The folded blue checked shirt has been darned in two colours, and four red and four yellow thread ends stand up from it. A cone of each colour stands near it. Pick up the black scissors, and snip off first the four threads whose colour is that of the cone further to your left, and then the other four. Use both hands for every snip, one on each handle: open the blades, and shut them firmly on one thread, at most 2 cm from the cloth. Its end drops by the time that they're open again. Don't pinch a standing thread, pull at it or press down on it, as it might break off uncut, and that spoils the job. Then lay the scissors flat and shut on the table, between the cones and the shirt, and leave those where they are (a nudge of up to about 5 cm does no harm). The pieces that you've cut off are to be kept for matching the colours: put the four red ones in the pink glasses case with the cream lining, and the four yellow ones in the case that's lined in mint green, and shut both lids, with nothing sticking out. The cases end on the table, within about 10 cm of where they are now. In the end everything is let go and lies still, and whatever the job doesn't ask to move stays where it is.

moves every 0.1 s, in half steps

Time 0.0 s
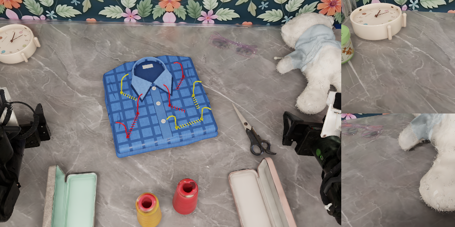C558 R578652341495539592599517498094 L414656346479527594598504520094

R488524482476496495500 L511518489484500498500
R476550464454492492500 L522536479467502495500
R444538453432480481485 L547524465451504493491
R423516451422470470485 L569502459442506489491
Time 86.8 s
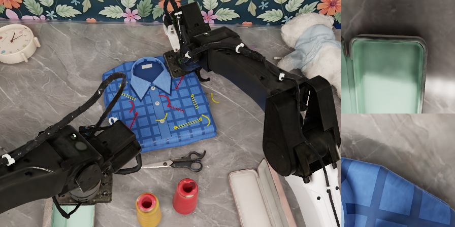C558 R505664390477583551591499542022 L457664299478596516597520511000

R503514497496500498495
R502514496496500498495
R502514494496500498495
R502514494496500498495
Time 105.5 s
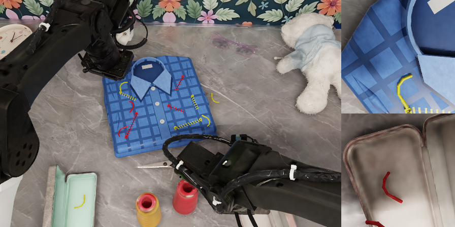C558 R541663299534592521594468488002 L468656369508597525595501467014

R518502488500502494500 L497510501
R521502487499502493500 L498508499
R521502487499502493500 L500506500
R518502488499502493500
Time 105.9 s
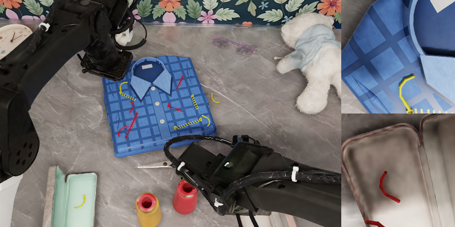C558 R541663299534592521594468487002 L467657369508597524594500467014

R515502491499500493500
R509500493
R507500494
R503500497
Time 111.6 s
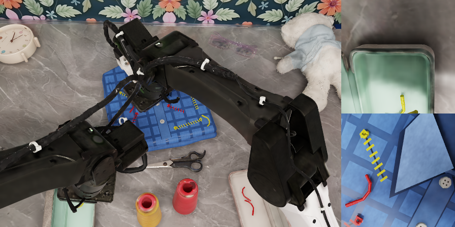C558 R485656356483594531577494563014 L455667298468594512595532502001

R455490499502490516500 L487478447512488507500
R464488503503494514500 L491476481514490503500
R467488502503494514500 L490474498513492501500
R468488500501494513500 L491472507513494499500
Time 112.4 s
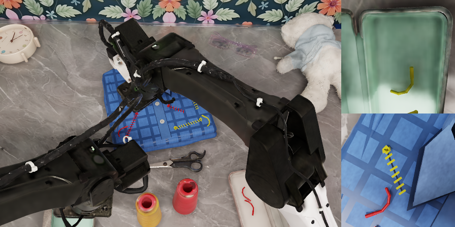C558 R480655356476592531576497565014 L454666294466593514594533508001

R493496501 L496484505506498500500
L498492504
L503496503
R505502498 L505496504
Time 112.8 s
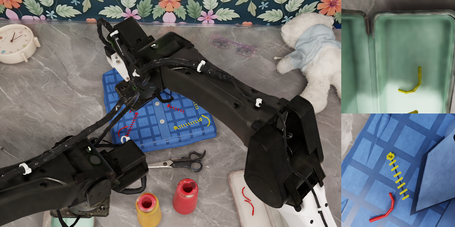C558 R479655357475592531575498566014 L453665294464592516593535509001

R505502498 L505498504
R505502498 L506498502
R505502498 L504498502
R503502499 L504500502
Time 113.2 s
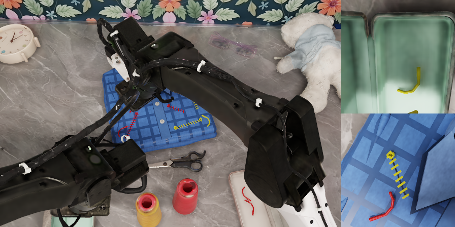C558 R480655357475592531575498566014 L453665294465592516594534509001

hold
hold
hold
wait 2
R496506505
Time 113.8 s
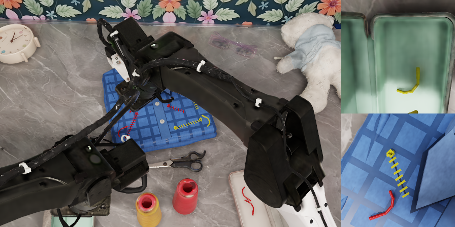C558 R480655356476592531575498566014 L454665294465592516594534509001

R492512510
R484526517501500503500
R480536522503500503500
R482542518 L503504503
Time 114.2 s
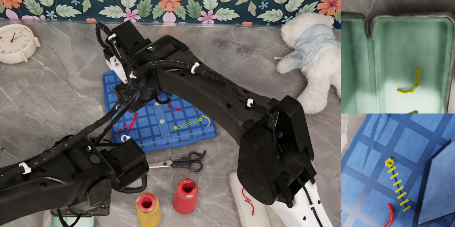C558 R478658358476592530575498566014 L454665294465592516594534509001

R481542520 L501510507501500498500
R488530513503500503500 L500520511502500496500
R495524507 L498532510
R499516502 L488540504
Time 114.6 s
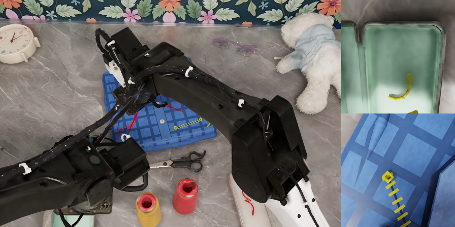C558 R476664360475592531575498566014 L455666296468593518595531510001

R500512500 L478544500497498503500
R506514496 L478540495496498505500
R507514494 L481532494495500507500
R507514494 L485526494495500507500
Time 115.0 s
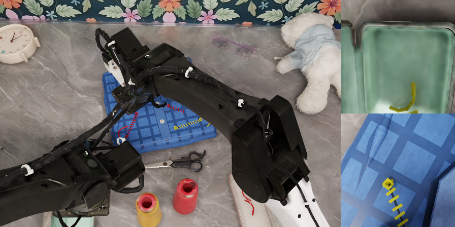C558 R476664361474591533575498566014 L453670296468593518594531511001

R507514492 L487520495495500507500
R509514493495500496495 L487516495495500507513
R507514492495500496495 L485516494495500507513
R509514493495500496495 L485516494495500507509
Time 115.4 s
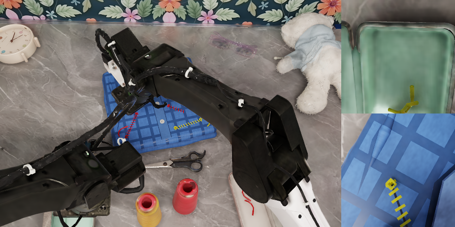C558 R475664360473591532575499566008 L453670296467593518594531511013

R509512495497500497495 L485516494495500507500
R510512496498500495495 L487512495496500505500
R510512496 L492506499
R510512496498500495500 L496502500
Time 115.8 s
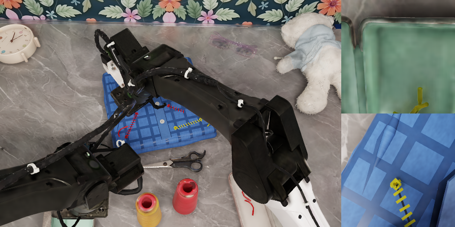C558 R475664360472591532575500566002 L452672295465593516594533510013

R512512496498502495500
R515508495496502494508
R516506492494502493500
R521494487495500491500
R522480483493500491500
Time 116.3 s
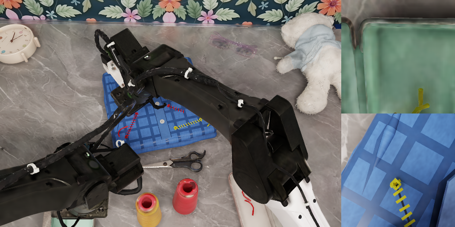C558 R475664360472591532575499566002 L451672295465592516594533510013

R521460485496500494500
R520438489498502495500
R535424493503508497500
R551412497509516499500
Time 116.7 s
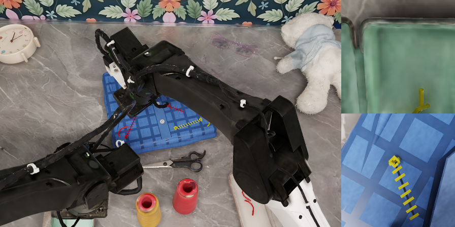C558 R479663356478594528575499566002 L451672295465592516594534510013

R583412493518528499500 L500490494497500503500
R607406492523536501500 L500482489496502505500
R631412482527546498500 L508464497497506503500
R639420477529550497500 L518446509498508499500
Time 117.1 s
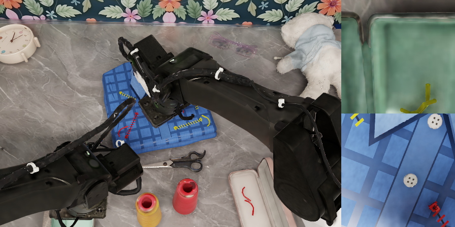C558 R498659348490595531584491554002 L451670295464592514593535509013

R639436456528552494500 L530430543501520492500
R636446437525552493500 L535422566502532490500
R626450424526554494500 L556430596505538483500
R618450417527554492500 L576442615510540476500
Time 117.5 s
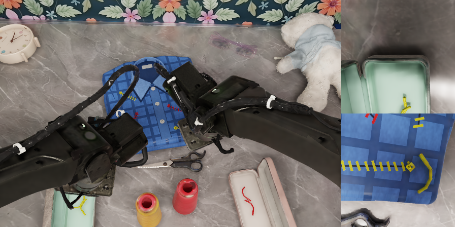C558 R522658333508593535593480532002 L457660306472594522596529499013

R610462407527556492500 L607464613508544475500
R601474396527558492500 L634484605507546473500
R589496383523558492500 L654490598506546470500
R581510376521558491500 L662490595507546468500
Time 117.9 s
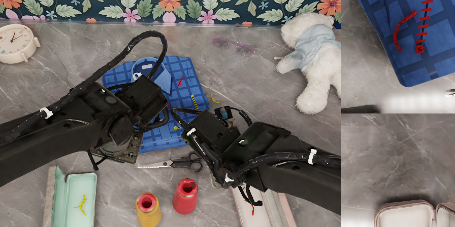C558 R537659312523590538596472508002 L473658323486595529596520482013

R562516385519548491500 L670488585508544469500
R551516398516540492500 L675488574508546469500
R534506432516526493500 L680488556508544469500
R524498458515516495500 L683486545507544468500
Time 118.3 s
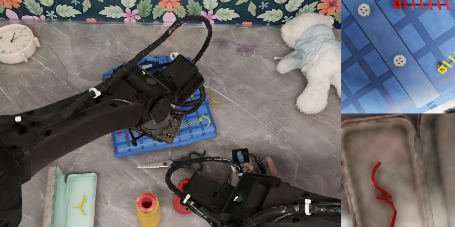C558 R544665294534587535594465495002 L496658335502594534592511464013

R514486486513510499500 L669486530506538470500
R508480501513508501500 L658486521507534473500
R507476509513506501500 L621488511505526478500
R504476510511502500500 L595488506504520480500
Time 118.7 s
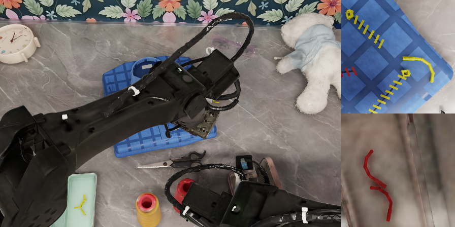C558 R545666292536586536593465491002 L515658339515592536587505451013

R504476510511502500500 L561488503502512484500
R505476509509500499500 L545488501502508486500
R503480508508500501500 L539488501501506487500
R500486506 L536488502501506487500
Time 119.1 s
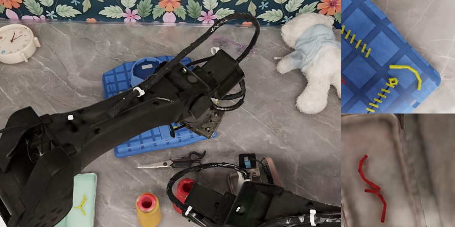C558 R546664293536585538593466490002 L517658340516592536586504450013

R498492506 L537488500501506487500
R497496503 L535490499501506487500
R495498502 L530492500500506489500
R495498502 L522494500500504494500
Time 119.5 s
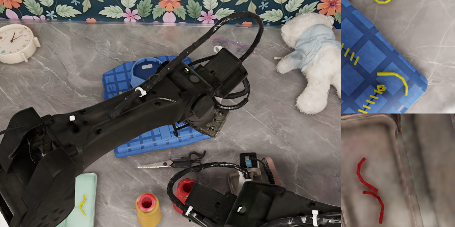C558 R546663293536585539593465489002 L521657340521591535585501448013

R495498502 L513496501
R496500500 L504500500
hold
hold
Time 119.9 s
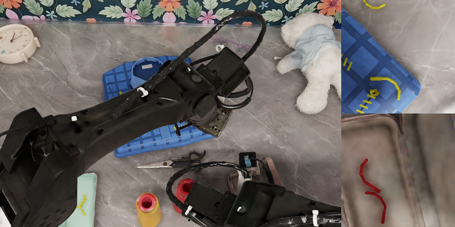C558 R545663293535585539593466489002 L522657340522591535585500447013

hold
L500506506
L502510512
L505520519501500498500
L507526525
L510530523
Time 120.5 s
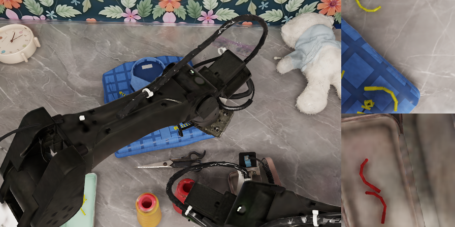C558 R545663293535585539593466490002 L524660341523591535584500446013

L512532524
L504524521
L498516516502498501500
L495504513
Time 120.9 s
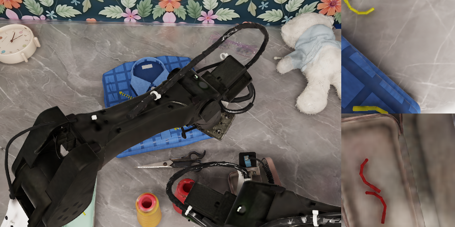C558 R545663293535585539593466490002 L525665342523591534584500446013

L494500510
L492500510
L492500510
R500504504 L492502510
R499508508501500503500 L492500510
R501518513 L493512508
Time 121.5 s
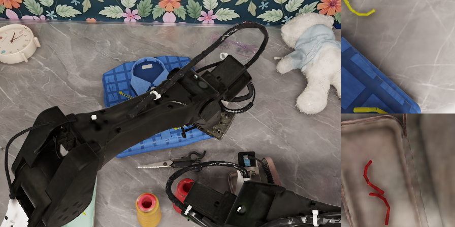C558 R544663294534585540594468489002 L525665343523591535584500446013

R504528517 L491522505
R515536515 L493522501
R521540513498500495500 L493522497
R521534506496500494500 L493516497
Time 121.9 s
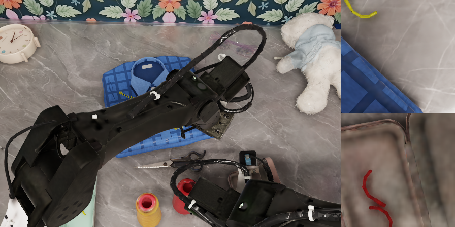C558 R546667296533585540594469488002 L525666343523590536584499446013

R520526504497500492500 L493512497
R514518502496500494500 L493514497
R513514499498500495500 L491514496
R513510499498500495514 L493512497498498504495
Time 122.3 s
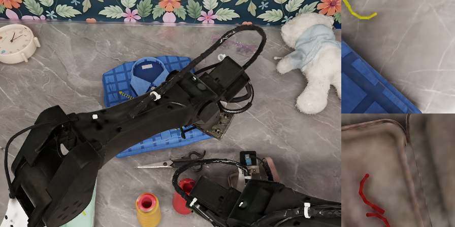C558 R546669297534585540594469488005 L525666344523590536584499446012

R513510499496498494512 L493510497498498504495
R513508499497498492507 L493510495497500503495
R513508499496500494500 L494510493496500500495
R512508496498500495500 L497510492496500500495
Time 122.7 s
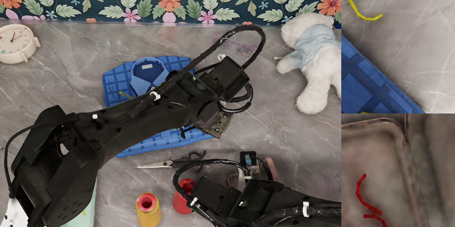C558 R547669297535585539594467488014 L525666344522590537585501447003

R508506497 L497510490
R504502500 L497510490
L497510490
L494506489495500502508
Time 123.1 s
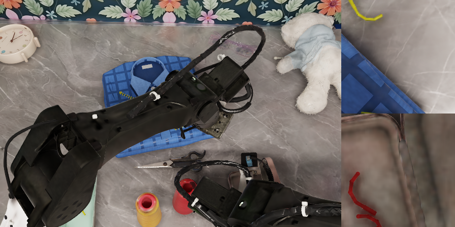C558 R548670296536585538593466489014 L525666344523590537585501447002

L492502488492500503500
L487488484491502505500
L482476480491502507500
L465456464489502511500
L447438450488504514500
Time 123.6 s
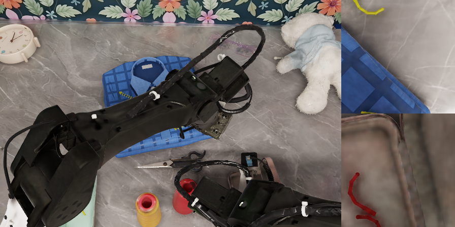C558 R548670296536585539593466489014 L524666343521591536585501447003

L414420424487504521500
L389404401486506523500
R499492493499500497500 L365404382487506527500
R500482485496498494500 L361412380489508528500
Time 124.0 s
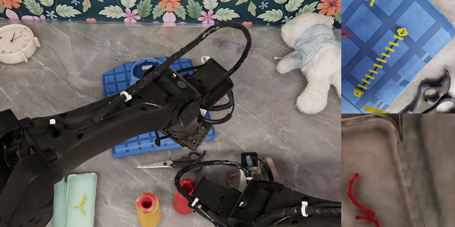C558 R548670296536585539593465489014 L506657329509596527583508445002

R484466491494486498500 L361432385489508526500
R466450499495476502500 L361452385489506526500
R438440535493444508500 L363474386492506525500
R418436564490416513500 L369486388493506523500
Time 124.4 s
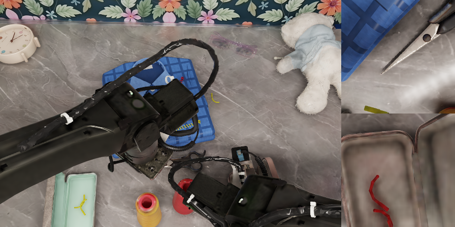C558 R543663299530585542594465503014 L484654311496598520580515442002

R404442592490394520500 L375506393493508523500
R392448611491384527500 L379524399493508523500
R379458610490380530500 L389538407493508523500
R365462602491378533500 L402542417492506519500
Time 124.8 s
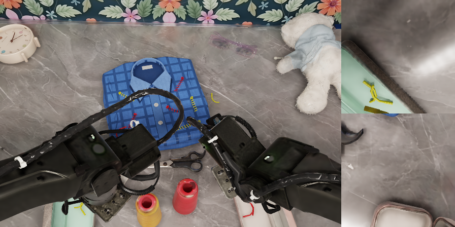C558 R533657316503590543586475545014 L463661293482598513576522438002

R350474592491378533505 L433526442497506512500
R344482581492378536505 L455512462500504506500
R341484567490382535500 L483496484
R342482554489384537500 L495488496
